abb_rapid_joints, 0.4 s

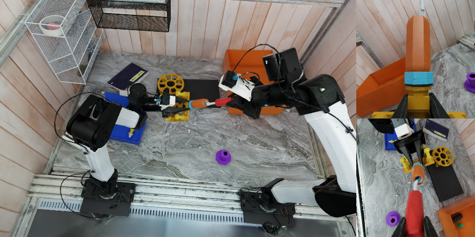R joints 34 73 98 -75 -18 -41, 217 -105 354, 34 60 -72, 94 -26 22, 21. L joints -20 102 39 70 68 20, 295 27 204, 2 -100 3, -90 -3 -44, 22. Camera -186 33 894, 52 3 -85, 7 -100 1
T_ROB_R: MoveAbsJ [33.6,73.2,98.0,-75.0,-18.1,-40.9], vmax, fine, tool0;
T_ROB_R: g_MoveTo 21.4;
T_ROB_L: MoveAbsJ [-19.6,101.9,38.7,69.7,68.2,19.7], vmax, fine, tool0;
T_ROB_L: g_MoveTo 22.0;

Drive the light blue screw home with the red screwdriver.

T_ROB_R: MoveAbsJ [32.5,75.8,101.0,-76.8,-18.8,-42.3], vmax, fine, tool0;
T_ROB_R: g_MoveTo 14.6;
T_ROB_L: g_MoveTo 16.5;
